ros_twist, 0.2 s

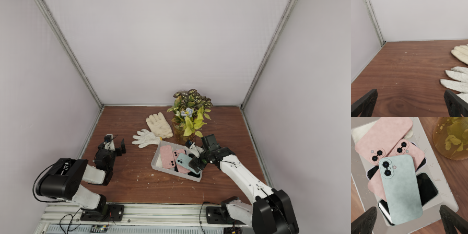R 248 -159 109, 32 40 -86, 80 -60 1, 88. L 355 319 106, 97 14 -21, 12 -99 -10, 94. Camera -111 -77 880, 65 3 -76, 2 -100 -2

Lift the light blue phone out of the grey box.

right_twist: {linear: {x: 0.005, y: 0.028, z: -0.016}, angular: {x: -0.09, y: 0.22, z: 0.28}}
right_gripper: {position: 0.087}
left_twist: {linear: {x: 0.000, y: 0.000, z: 0.000}, angular: {x: 0.00, y: 0.00, z: 0.00}}
left_gripper: {position: 0.094}
